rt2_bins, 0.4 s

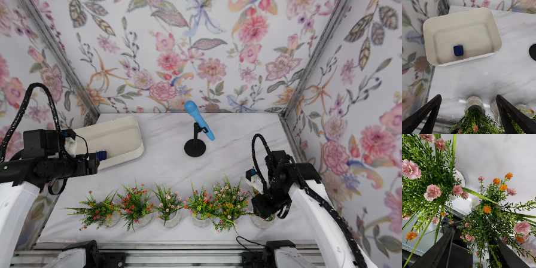R 147 -274 145, -2 12 -99, 48 -87 -11, 56. L 268 350 236, 56 9 -83, 16 -99 0, 93. Camera -58 -59 794, 64 0 -77, -1 -100 0

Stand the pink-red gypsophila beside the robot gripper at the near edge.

0 169 136 159 139 79 99 38 128 128 128 128 128 128 0
